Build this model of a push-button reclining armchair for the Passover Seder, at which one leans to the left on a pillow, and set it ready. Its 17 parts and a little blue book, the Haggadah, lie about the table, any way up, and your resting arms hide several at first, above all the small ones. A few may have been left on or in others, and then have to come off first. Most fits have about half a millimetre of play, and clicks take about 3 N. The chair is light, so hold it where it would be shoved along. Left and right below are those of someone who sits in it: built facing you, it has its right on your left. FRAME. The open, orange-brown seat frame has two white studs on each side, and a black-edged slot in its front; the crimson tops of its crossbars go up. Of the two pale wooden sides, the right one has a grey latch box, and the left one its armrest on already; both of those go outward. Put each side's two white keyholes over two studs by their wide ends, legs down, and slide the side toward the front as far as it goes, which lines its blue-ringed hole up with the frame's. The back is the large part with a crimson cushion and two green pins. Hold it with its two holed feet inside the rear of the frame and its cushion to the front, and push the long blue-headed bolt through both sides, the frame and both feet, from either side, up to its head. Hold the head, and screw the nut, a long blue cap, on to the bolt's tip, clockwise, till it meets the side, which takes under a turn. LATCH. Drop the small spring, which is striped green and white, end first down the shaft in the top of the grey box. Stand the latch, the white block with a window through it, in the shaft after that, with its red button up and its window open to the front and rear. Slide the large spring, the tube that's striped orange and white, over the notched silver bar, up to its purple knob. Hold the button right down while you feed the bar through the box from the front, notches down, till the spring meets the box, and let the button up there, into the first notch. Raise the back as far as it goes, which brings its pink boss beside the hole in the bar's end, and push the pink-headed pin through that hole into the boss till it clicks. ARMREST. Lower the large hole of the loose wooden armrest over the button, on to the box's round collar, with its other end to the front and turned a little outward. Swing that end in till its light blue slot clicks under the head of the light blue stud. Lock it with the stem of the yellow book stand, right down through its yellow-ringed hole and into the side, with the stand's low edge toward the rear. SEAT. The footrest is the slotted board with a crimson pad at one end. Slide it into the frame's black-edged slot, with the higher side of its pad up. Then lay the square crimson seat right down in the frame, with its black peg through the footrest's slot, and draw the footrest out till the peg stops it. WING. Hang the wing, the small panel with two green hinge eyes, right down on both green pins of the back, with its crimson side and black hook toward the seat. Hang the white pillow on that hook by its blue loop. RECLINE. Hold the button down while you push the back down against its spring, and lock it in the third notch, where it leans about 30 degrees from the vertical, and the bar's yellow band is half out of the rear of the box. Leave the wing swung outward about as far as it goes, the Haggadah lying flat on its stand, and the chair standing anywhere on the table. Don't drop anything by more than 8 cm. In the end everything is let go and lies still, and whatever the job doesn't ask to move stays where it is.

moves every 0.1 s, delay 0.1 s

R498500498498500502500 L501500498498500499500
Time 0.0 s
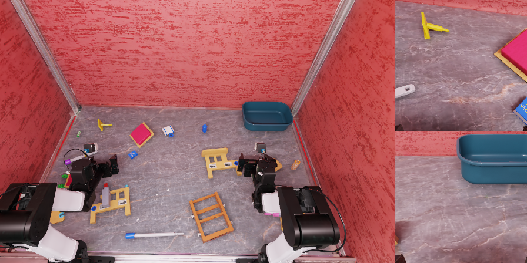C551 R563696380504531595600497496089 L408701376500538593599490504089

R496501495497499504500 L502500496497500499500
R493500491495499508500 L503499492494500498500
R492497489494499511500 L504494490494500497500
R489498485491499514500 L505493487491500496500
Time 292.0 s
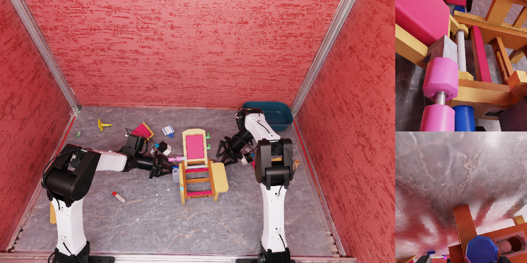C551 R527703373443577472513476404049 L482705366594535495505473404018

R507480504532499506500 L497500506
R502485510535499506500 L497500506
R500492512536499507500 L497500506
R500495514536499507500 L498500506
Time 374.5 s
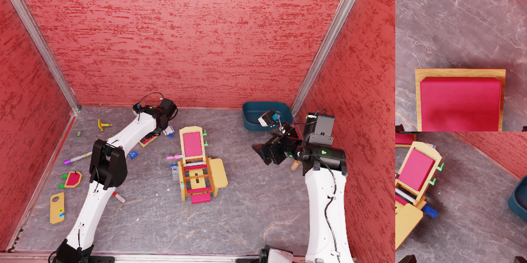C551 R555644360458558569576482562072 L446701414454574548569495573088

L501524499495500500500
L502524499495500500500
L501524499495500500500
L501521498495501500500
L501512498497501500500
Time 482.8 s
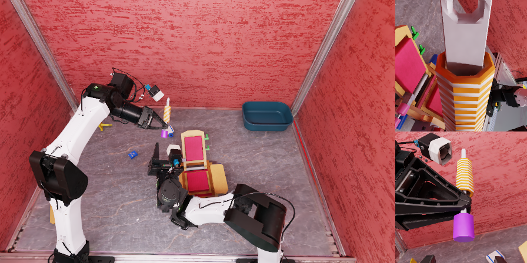C551 R477654361490483598593535515042 L477648373588546493534426442011

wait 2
R499499504
R498498508
R497498511
R496498511
R495498509
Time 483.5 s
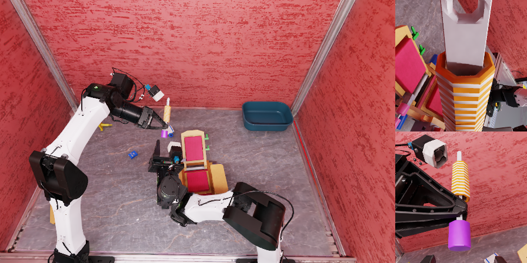C551 R477653363492483598593535513042 L477648373588546493534426442011

R494499509500497498500
R494499505500497498500
R494499505500497498500
R493499505500497499500
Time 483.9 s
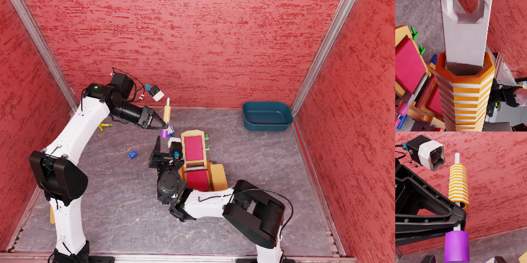C551 R477653366493484598593535513042 L477648373588546493534426442011

R494499505501497499500
R494499506501497499500
R495499506501497499500
R495498505
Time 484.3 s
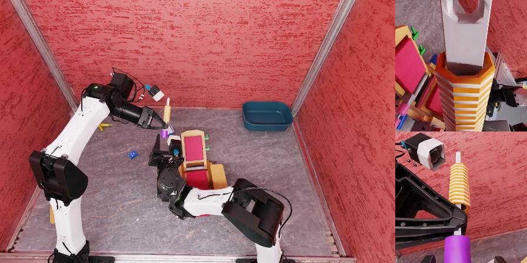C551 R477653369492484598593534513042 L477648373588546493534426442011

R495498502
R495499500
R495500499
R495499499
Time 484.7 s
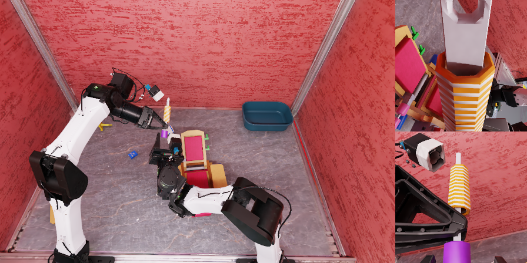C551 R477652370492484598593534513042 L477648373588546493534426442011

R495499499
R496499499
R497499499
hold
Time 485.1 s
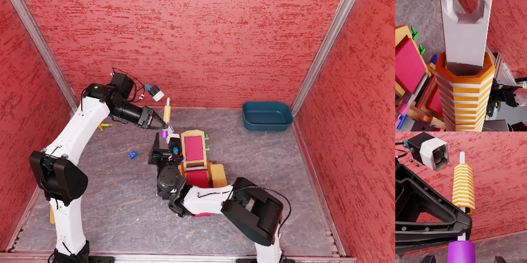C551 R476652370490483598593534515042 L477648373588546493534426442011

hold
hold
R500500499500500500467
R500500500499500500467
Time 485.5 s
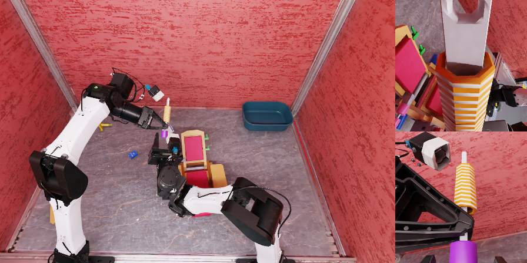C551 R476652370490483598593534516035 L477648373588546493534426442011

R500500500499500500482
R501501500499501500491
R501500500500501500491
R501500500500501500491
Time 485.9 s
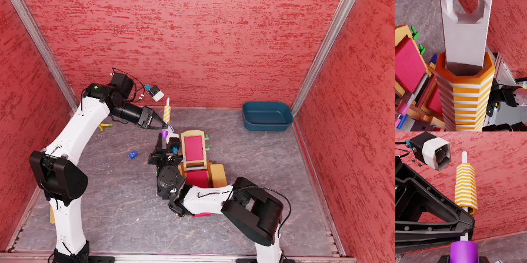C551 R475652370490483598593534516019 L477648373588546493534426442011

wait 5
L500500500500500500518
L500500500500500500518
L500500500500500500515
hold
hold
